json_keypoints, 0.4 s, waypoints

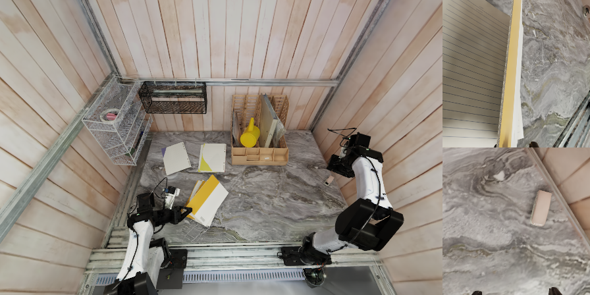R 314 -472 194, 36 -21 -91, -51 -86 0, 47. L 171 202 101, 38 -79 -48, -36 -61 71, 19. Camera -113 68 884, 63 -2 -77, -2 -100 1
{"right": {"points": [271.3, -446.5, 303.4, 331.1, -443.0, 194.2, 297.0, -500.4, 194.1]}, "left": {"points": [125.2, 296.5, 158.6, 164.1, 190.2, 114.3, 178.0, 213.7, 86.9]}}

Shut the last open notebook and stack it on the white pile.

{"right": {"points": [271.3, -446.5, 303.4, 331.2, -442.8, 194.2, 297.0, -500.4, 194.0]}, "left": {"points": [137.7, 300.9, 149.3, 193.4, 194.4, 112.8, 184.0, 236.1, 52.2]}}
